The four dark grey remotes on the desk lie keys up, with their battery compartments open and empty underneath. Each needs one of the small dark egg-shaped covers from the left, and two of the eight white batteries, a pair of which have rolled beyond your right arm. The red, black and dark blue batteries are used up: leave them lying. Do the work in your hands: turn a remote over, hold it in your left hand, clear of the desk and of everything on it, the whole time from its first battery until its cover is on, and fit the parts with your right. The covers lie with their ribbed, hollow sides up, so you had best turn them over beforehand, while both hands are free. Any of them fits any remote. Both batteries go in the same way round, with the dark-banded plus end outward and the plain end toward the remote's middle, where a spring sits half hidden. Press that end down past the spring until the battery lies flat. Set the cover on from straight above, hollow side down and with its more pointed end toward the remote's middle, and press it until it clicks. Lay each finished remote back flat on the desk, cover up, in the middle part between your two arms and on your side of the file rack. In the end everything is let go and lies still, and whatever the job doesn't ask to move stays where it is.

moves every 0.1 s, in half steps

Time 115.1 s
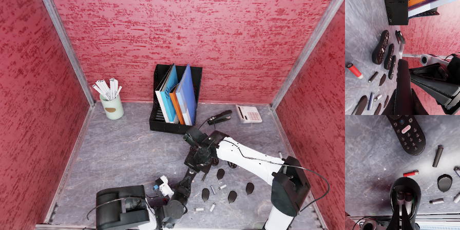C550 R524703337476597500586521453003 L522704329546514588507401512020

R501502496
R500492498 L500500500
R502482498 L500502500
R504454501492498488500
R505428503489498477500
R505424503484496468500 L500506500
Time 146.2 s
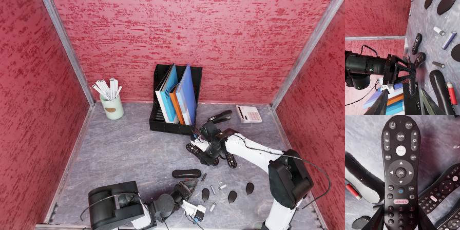C550 R543714357484598515566500575045 L529702324574512566491599492050

R511450478492420498490
R512454480492418500490
R513460478491416502490
R511472476491416506490
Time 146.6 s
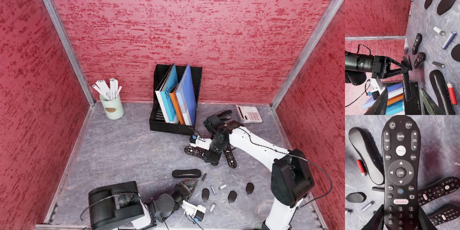C550 R545707356481598506534501594045 L529702324574512566491599492050

R512482474490416508490
R515484468492416510490
R519484467491416512490
R522486464493416515490
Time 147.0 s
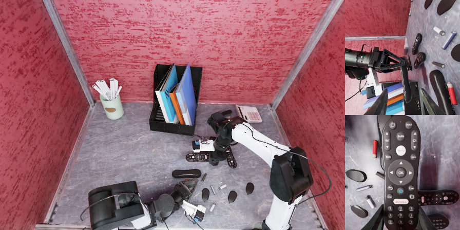C550 R548706354478597495496504600045 L529702324574512566491599492050

R522490466492418519490
R522498464493418521490
R522500462493418523490
R518498465493426523490
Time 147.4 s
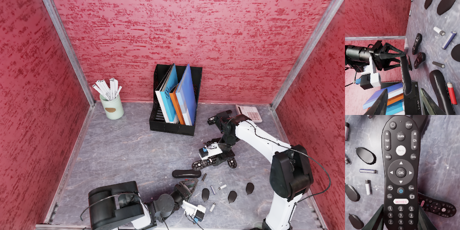C550 R553707352475596485459503591045 L529702324574512566491599492050

R516500465493436523490
R511498466492450519490
R507496469492462517490
R504496470489472512490
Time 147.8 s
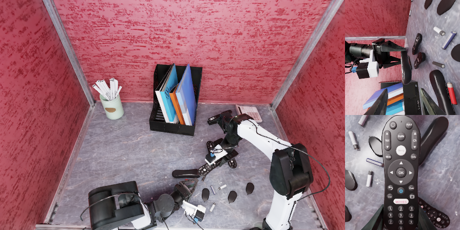C550 R555707351473594480439499579045 L529702324574512566491599492050

R504496470488482510490
R503496474488490508490
R501492476489494506490
R501492478489498506490
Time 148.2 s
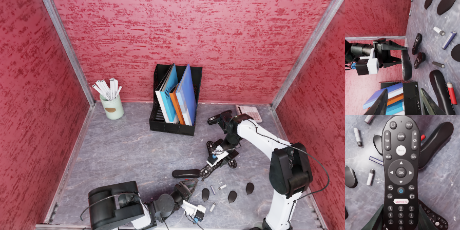C550 R555708350473594478433498574045 L529702324574512566491599492050

R501492478489500506490
R501492478489500504490
R500494480489500504490
R499496484491500502490
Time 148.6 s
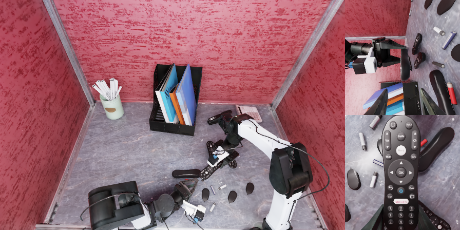C550 R555707348471592474433499574045 L529702324574512566491599492050

R500496492
hold
hold
hold
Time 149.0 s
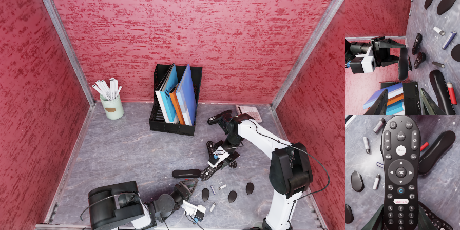C550 R555707347470591472433501574045 L529702324574512566491599492050

hold
R499500504
hold
R499500504
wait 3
R481494484500500498490 L507500506
R465490470498502498490 L512502511
R464488468 L514500513
R461486463 L517496516
R469486465 L519490516
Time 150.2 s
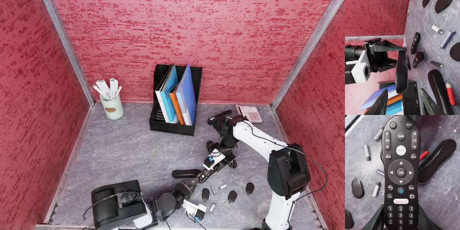C550 R550707343472591470432503573045 L529703325573514566489599491050

R471484465 L519492514
R472484469 L518492512
R475486474 L516492510
R481490482 L515492507
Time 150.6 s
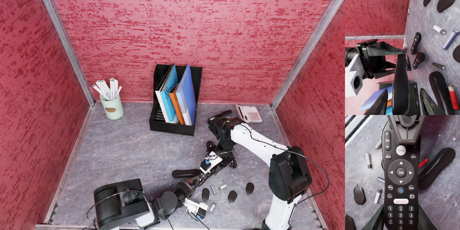C550 R546706340473592470432504574045 L531703327573514566490599491050

R485490483 L516492510
R485490485 L520494512
R485488483 L521492517
R487488485 L519492514
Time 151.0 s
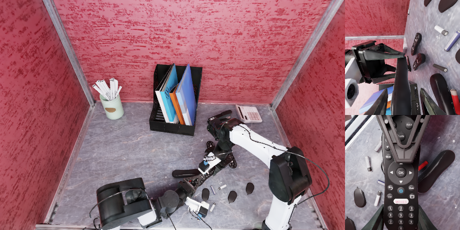C550 R545706339473592470433504574045 L532704328573514566490599491050

R489490485 L514492509
R491490486 L511492504
R491490486 L511492504502502498492
R492490488 L511492504502502498492
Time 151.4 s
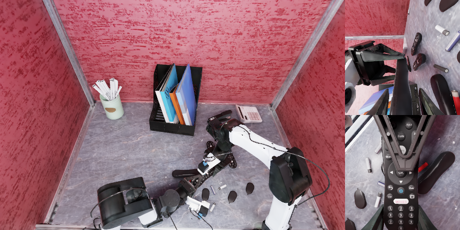C550 R544705338473592470433504574045 L533704329573514566490599491044

R492490490 L509490504
R494490491 L507492504
R494490491 L503496503
R495492493
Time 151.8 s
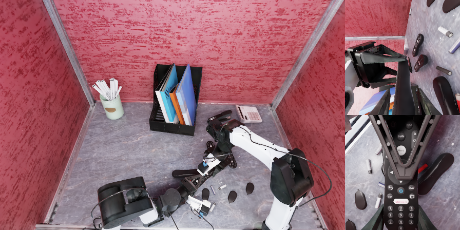C550 R544705337472592471433503575045 L534703329574513566491599492042

R497496495 L502498500500500500460
L500500500500500500460
L500500500500500500480
L500500500500500500481
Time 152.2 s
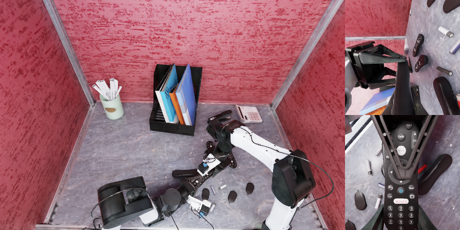C550 R544704337471592472434502575045 L534703329574513566491599492020

L500500500500500500481
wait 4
R498500500498500500519
R498498500498500500519
R498498500498500500518
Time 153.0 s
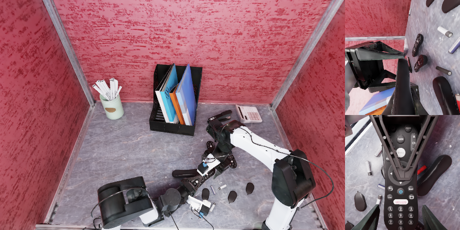C550 R543704336471591472434502575063 L534703329574513566490599492020

hold
R503500503
R503500503
R523480519
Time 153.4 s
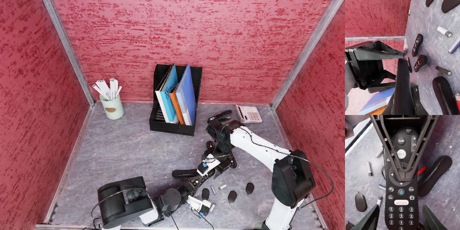C550 R543704336471591471434502575063 L534703329574513566490599492020

R541460537
R566448557
R586454565
R580474519495498493500 L500496500468494469490
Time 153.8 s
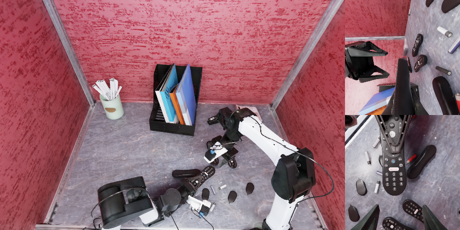C550 R551694347467591476437498578063 L534703329574513566491599490020

R565490475494498491500 L500496500433490439490
R554500440494500491500 L500496500406486414490
R549496435498504491500 L500496500390484401490
R544510446503508495500 L500496500383482395490
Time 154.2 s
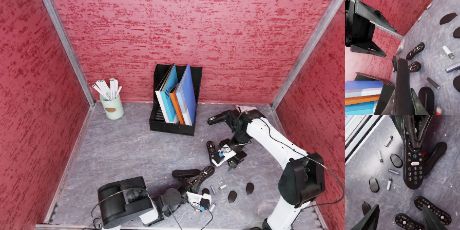C550 R557693339468591473438502578063 L534703329574513566526584453020

R542530458503510495500 L500496500378482390490
R534550475504514493490 L500496500376480390490
R526560491506518493490 L500496500376480390490
R520564502509518496487 L500496500376480390490
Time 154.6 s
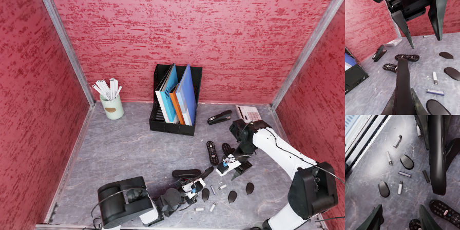C550 R562699332468591473443505582052 L534703329574513566562524425020

R519566506511518496492 L500496502376480390490
R519566508513518497489 L500496502376480390490
R516566510513516497492 L500496500376480390490
R514566511513516497489 L500496500376480390490
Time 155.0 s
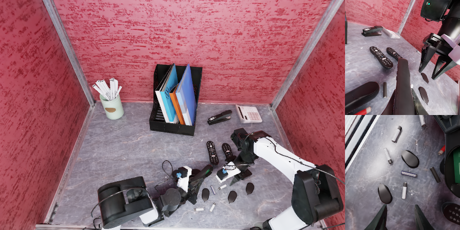C550 R563709329467591475449505586038 L534703329574514566562448441020

R514566513513516499493 L500496500378480390490
R513562515513516499489 L500496502378480390490
R513556517513516499492 L500496502378480390490
R508542518513512499500 L485500503411472418490
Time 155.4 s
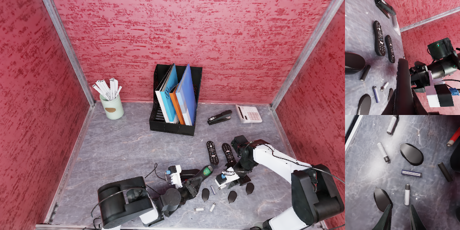C550 R565718328466592479455504589026 L534703329574514566526404490020

R508532518511510498500 L472502506446462446490
R506520518509508498500 L456504505471454471490
R507514514507506497500 L446508503484450486490
R510512510505504497500 L438510505493450494490
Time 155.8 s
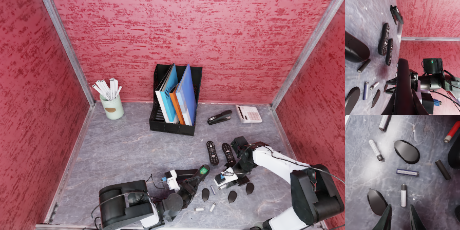C550 R564720329465592482457501590026 L531703329564513576508401510020

R511512506 L431510508496452499490
R511512504 L437508507498460502490
R510510502 L448506505500468502490
R508506502 L460502504500478502490
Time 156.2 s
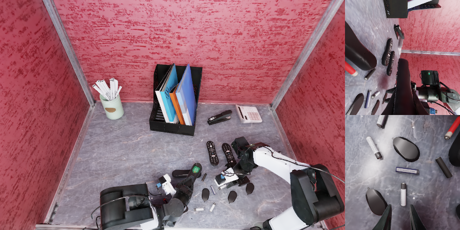C550 R565721330466592483458501591026 L525704330551512585505401511020

R504504501 L471502500499486504490
R504502501 L478502499499490504490
L482502496499494504490
L485504495499496504490
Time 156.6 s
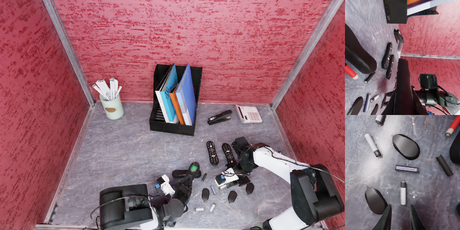C550 R566721330466593484458500591026 L523703330547512587504401512020

L487504495
L489504496
L492502498
L496504499
